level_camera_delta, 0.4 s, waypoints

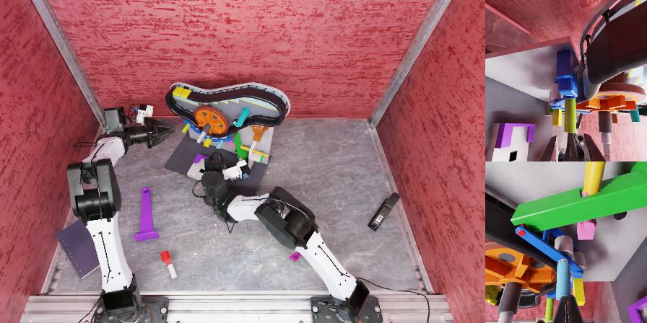R -66 837 614, 0 1 100, 1 100 -1, 0. L -226 793 680, 90 20 40, 25 -97 -8, 24. Camera 962, 2 82 57, 100 -3 0

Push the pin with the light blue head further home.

R501497504501500501500 L500500500500501500501
